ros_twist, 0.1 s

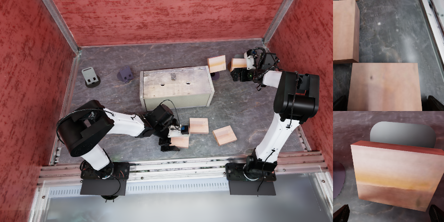R 498 -340 51, 68 20 -71, 18 -98 -10, 94. L 142 -5 16, -7 -66 -75, -100 9 1, 95. Camera -138 35 845, 46 2 -89, 1 -100 -1

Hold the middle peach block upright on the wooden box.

right_twist: {linear: {x: -0.018, y: -0.007, z: 0.020}, angular: {x: -0.01, y: -0.08, z: 0.00}}
right_gripper: {position: 0.095}
left_twist: {linear: {x: -0.019, y: 0.007, z: -0.008}, angular: {x: 0.03, y: 0.04, z: -0.01}}
left_gripper: {position: 0.095}
